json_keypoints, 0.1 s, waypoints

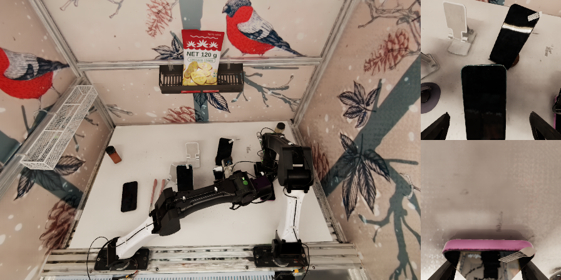R 335 -315 15, -29 -1 -96, -5 -100 3, 71. L 273 -115 148, 72 20 -66, 29 -96 2, 91. Camera -120 -48 902, 63 0 -78, -2 -100 -2
{"right": {"points": [369.9, -313.5, 129.8, 337.4, -269.1, 13.9, 332.6, -360.1, 16.2]}, "left": {"points": [187.1, -139.3, 227.5, 289.7, -168.0, 149.0, 257.1, -61.5, 146.6]}}

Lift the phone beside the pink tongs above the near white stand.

{"right": {"points": [371.3, -313.5, 142.9, 338.4, -276.8, 27.1, 334.3, -352.3, 29.1]}, "left": {"points": [203.5, -115.7, 257.5, 301.2, -144.9, 172.9, 268.1, -37.5, 172.3]}}
